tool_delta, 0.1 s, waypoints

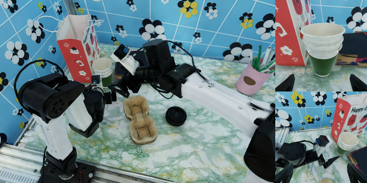R -73 472 420, -84 44 32, 37 1 93, 94. L -169 642 520, -2 18 98, 100 0 2, 94. Camera 728, -1 80 60, 100 1 0

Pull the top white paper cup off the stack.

R500500500499500500500 L500503528499499500501
